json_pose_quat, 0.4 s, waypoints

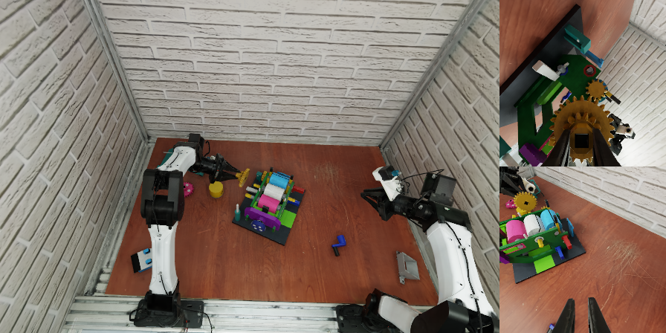R 305 -284 251, 64 54 -54, 64 -76 0, 15. L 451 130 132, 2 -91 -40, 56 -33 76, 22. Camera -111 93 905, 61 -2 -79, 2 -100 4
{"right": {"position": [0.305, -0.284, 0.251], "rotation": [0.162, -0.825, -0.302, -0.449], "gripper": 0.015}, "left": {"position": [0.451, 0.130, 0.132], "rotation": [0.524, 0.799, 0.251, -0.154], "gripper": 0.022}}

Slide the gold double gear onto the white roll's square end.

{"right": {"rotation": [0.162, -0.825, -0.303, -0.449]}, "left": {"position": [0.445, 0.119, 0.113], "rotation": [0.555, 0.774, 0.250, -0.174], "gripper": 0.010}}
